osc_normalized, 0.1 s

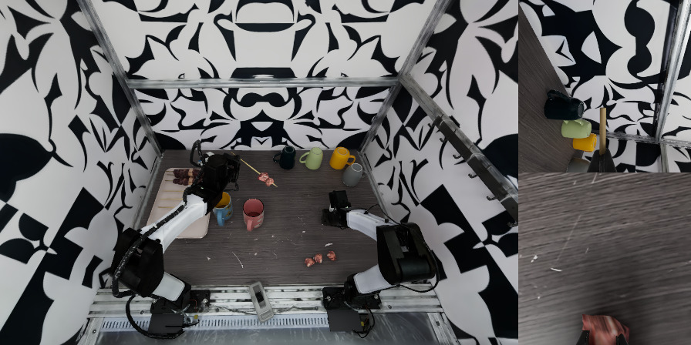R 310 -293 15, 40 -7 -91, -17 -99 0, 19. L 446 106 278, 91 -33 -26, 21 -18 96, 3. Camera -128 41 909, 62 -2 -78, -2 -100 1

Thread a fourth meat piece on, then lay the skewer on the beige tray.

[-0.017, 0.037, 0.086, 0.041, -0.029, -0.009, 0.71, 0.000, 0.000, 0.000, 0.000, 0.000, 0.000, 1.00]
